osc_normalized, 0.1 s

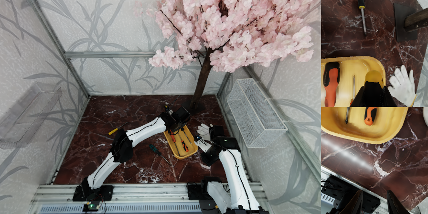R 138 -305 129, 11 5 -99, 55 -83 2, 36. L 373 -182 111, 51 -30 -81, 32 -80 50, 25. Camera -125 -58 884, 64 0 -77, -1 -100 0

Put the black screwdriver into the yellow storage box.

[0.000, 0.000, 0.000, 0.000, 0.000, 0.000, 0.26, -0.015, -0.009, -0.096, -0.005, 0.002, 0.007, 1.00]
